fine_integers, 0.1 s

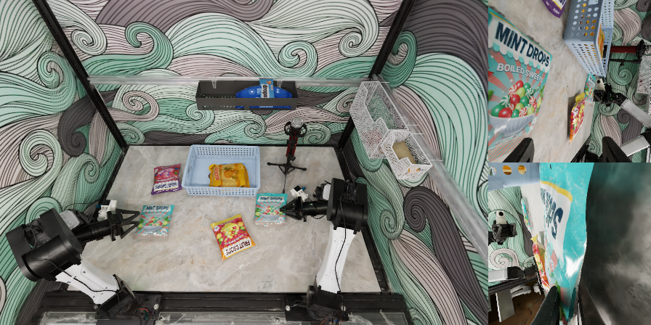R 353 -234 23, 10 91 -39, -7 -39 -92, 15. L 271 338 106, 54 -76 -37, 19 -32 93, 54. Camera -118 -74 912, 64 1 -77, 1 -100 0
35308,-23401,2258,-19701,1389,-530,1477,27148,33780,10559,18929,5737,4271,5426

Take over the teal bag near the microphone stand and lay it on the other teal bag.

35221,-23573,1864,-19863,1251,-578,11,28097,30781,11191,19075,5583,4127,6106
